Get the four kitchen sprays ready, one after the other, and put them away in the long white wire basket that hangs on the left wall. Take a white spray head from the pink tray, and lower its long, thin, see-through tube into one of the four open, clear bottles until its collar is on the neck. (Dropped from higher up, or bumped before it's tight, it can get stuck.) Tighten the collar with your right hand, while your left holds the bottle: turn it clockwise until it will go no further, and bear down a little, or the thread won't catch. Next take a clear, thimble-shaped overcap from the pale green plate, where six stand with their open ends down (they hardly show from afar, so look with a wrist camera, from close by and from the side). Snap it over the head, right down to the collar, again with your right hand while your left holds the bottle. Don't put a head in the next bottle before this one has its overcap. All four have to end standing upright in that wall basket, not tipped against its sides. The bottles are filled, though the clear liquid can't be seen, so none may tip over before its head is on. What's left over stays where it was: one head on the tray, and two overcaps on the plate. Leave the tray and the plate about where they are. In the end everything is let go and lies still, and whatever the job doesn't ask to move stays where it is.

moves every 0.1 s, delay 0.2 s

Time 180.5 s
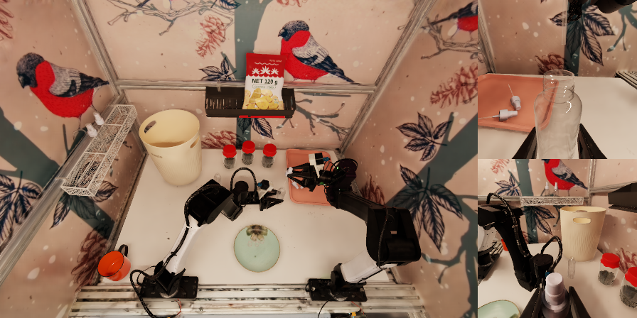C549 R551660372401497517517501599025 L551703371600499505505498400035

L500501498
L500504498
L500503499
hold
hold
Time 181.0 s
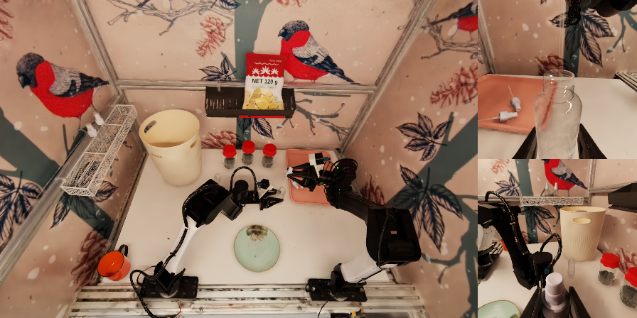C549 R551660372401497517517501599025 L551702371600500505505498400035

hold
R502501500
R505502501
R507503501
R506503500
R505504500
R504505500
R503505500
R503506500
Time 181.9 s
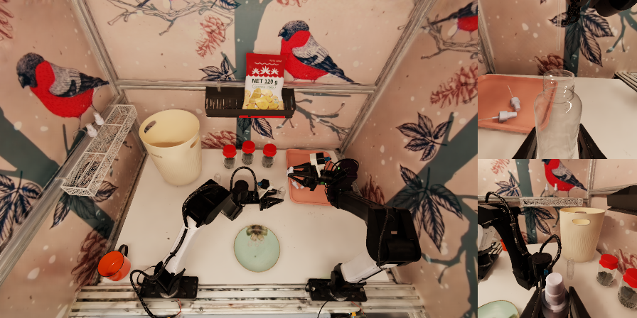C549 R551659372402497517517500599025 L551702371600500505505498400035

R503506500
R503506501
R502506501
R501506501
R500505501
